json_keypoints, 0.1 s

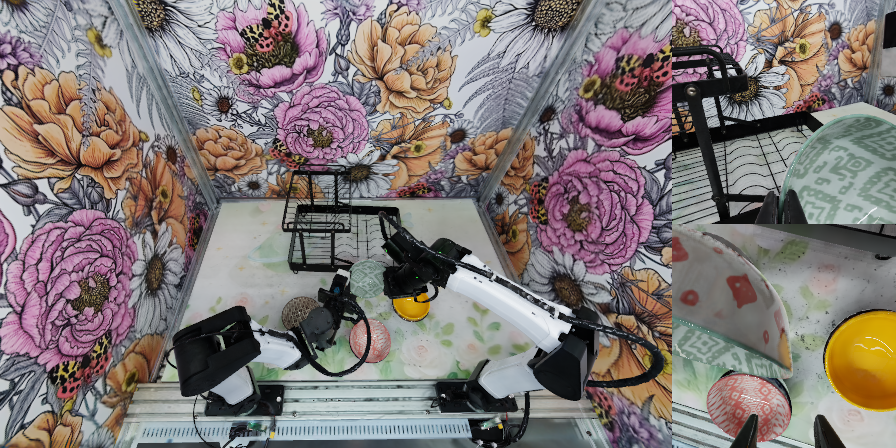R 223 -88 192, 21 21 -96, 19 -97 -17, 32. L 266 32 201, 92 -38 3, -38 -92 -6, 5. Camera -129 70 892, 64 -1 -77, -1 -100 0
{"right": {"points": [198.8, -112.8, 306.9, 218.5, -62.7, 196.5, 228.3, -113.2, 187.7]}, "left": {"points": [154.6, 77.5, 196.7, 260.8, 20.5, 200.1, 270.2, 43.2, 201.5]}}

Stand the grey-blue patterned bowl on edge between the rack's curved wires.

{"right": {"points": [218.5, -113.3, 303.8, 236.1, -58.6, 195.2, 248.1, -108.3, 184.7]}, "left": {"points": [154.7, 77.7, 195.6, 261.7, 22.6, 198.4, 269.3, 41.0, 199.6]}}
